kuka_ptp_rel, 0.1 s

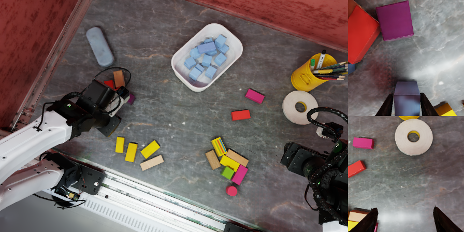R joints -1 68 48 -39 0 0, 294 -311 143, 51 -2 -86, -2 -100 1, 72. L joints -13 72 30 -35 2 5, 207 252 29, 21 -8 -97, -32 -95 0, 34. Camera 125 13 786, 21 7 -97, 35 -94 1

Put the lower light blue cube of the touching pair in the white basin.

R: GRIP(72.2)
L: PTP_REL {A1 -0.04, A2 -0.39, A3 0.35, A4 -0.60, A5 -0.02, A6 -0.04}
L: GRIP(18.9)
